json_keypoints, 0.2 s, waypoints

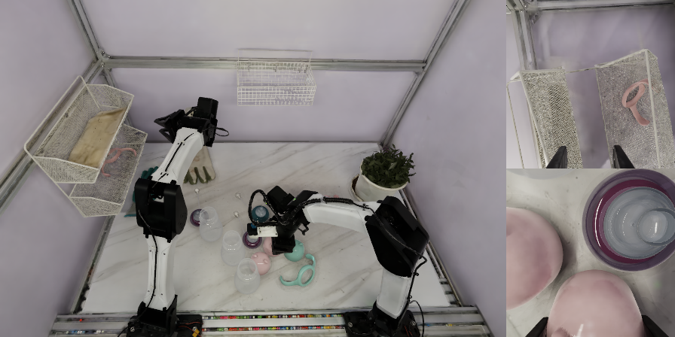R 242 -18 32, -2 25 -97, 100 2 -1, 65. L 525 351 295, 40 89 -22, -15 -17 -97, 32. Camera -143 82 870, 65 -3 -76, -2 -100 2
{"right": {"points": [243.7, -47.2, 148.0, 198.9, -18.5, 32.2, 284.3, -16.9, 31.1]}, "left": {"points": [477.1, 244.5, 321.8, 521.1, 346.8, 270.0, 529.0, 355.7, 320.3]}}

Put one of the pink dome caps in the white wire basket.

{"right": {"points": [262.7, -45.6, 163.7, 220.7, -17.0, 47.8, 301.0, -14.8, 47.1]}, "left": {"points": [477.2, 244.6, 322.0, 520.9, 346.7, 269.8, 529.2, 355.8, 320.4]}}
